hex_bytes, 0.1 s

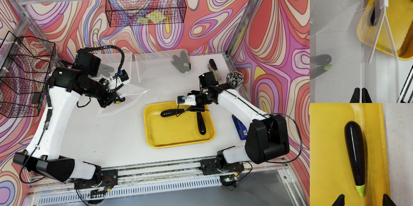R 147 754 423, -51 84 19, -5 -25 97, 46. L -170 578 362, 42 87 25, 52 -1 -86, 1. Camera 865, -2 86 50, 100 3 0

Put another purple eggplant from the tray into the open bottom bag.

7E48048038047FF7D37A38008008007F87FF7FDFFF
